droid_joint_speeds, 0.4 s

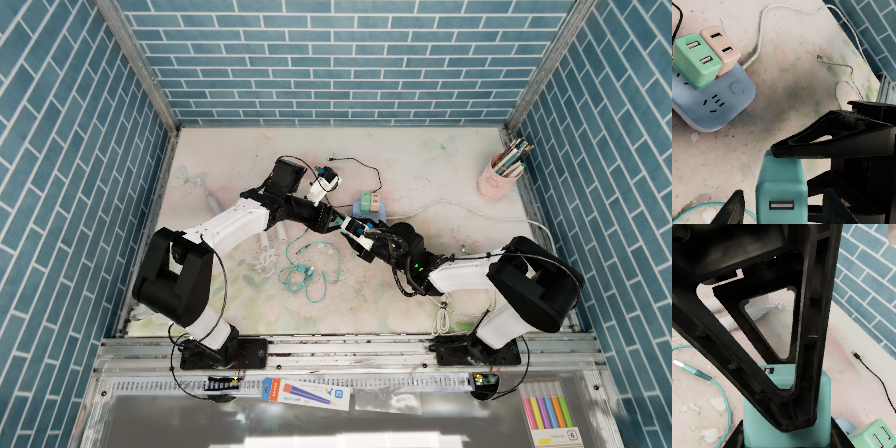R joints 47 90 27 47 0 -24, 283 -1 128, 66 69 -29, 74 -53 40, 41. L joints -27 92 58 -18 43 -4, 290 26 152, 9 -82 -57, -67 -47 58, 47. Camera -157 50 930, 49 -2 -87, -2 -100 1

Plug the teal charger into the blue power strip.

[0.00, 0.00, 0.01, 0.00, 0.00, 0.00, 1.00, 0.01, 0.00, 0.00, -0.01, 0.00, 0.00, 0.54]
